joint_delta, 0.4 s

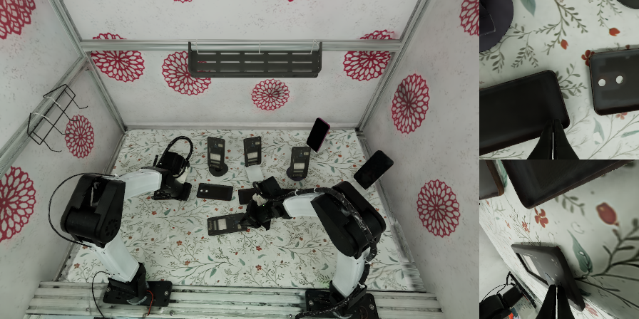R joints 35 106 48 -6 -37 58, 245 -5 20, -4 70 -71, -24 -70 -67, 1. L joints -11 99 53 -25 0 0, 347 234 26, 32 -7 -94, -20 -98 1, 1. Camera -148 -35 867, 63 5 -78, 6 -100 -2

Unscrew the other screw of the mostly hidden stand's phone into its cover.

R500502499493507500501 L500500498500500500515
